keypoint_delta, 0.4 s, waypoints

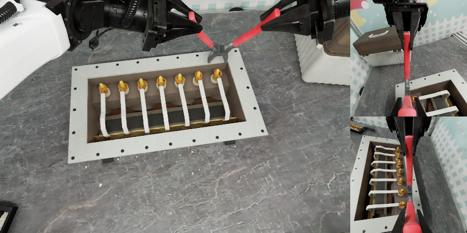R 168 291 323, -86 50 11, -3 -25 97, 15. L 36 296 321, 95 28 10, 2 26 -97, 15. Camera 565, 1 91 42, 100 -1 0

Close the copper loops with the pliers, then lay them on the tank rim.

R503507495501499505502510477 L500510501502488501504499473
